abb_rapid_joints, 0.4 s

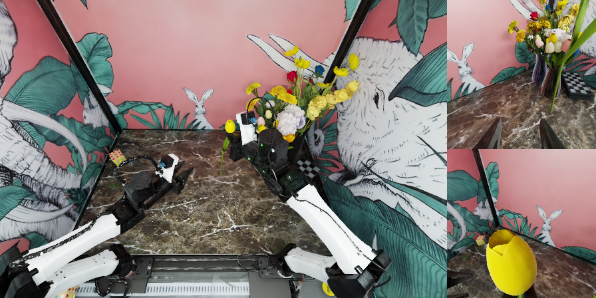R joints 33 66 73 -16 -4 7, 321 -83 423, 79 59 -15, 57 -81 -14, 4. L joints -39 57 35 16 -2 1, 282 74 286, 78 -62 -10, -62 -78 -1, 41. Camera -118 -53 882, 63 -2 -77, 0 -100 2
T_ROB_R: MoveAbsJ [33.4,66.3,73.4,-15.8,-3.8,7.1], vmax, fine, tool0;
T_ROB_R: g_MoveTo 3.9;
T_ROB_L: MoveAbsJ [-39.0,56.8,34.6,16.5,-2.1,0.7], vmax, fine, tool0;
T_ROB_L: g_MoveTo 40.6;

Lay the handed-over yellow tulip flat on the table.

T_ROB_R: MoveAbsJ [36.7,70.2,78.1,-11.9,-5.8,2.8], vmax, fine, tool0;
T_ROB_R: g_MoveTo 0.0;
T_ROB_L: MoveAbsJ [-43.6,57.4,39.6,15.2,-2.8,0.0], vmax, fine, tool0;
T_ROB_L: g_MoveTo 39.6;
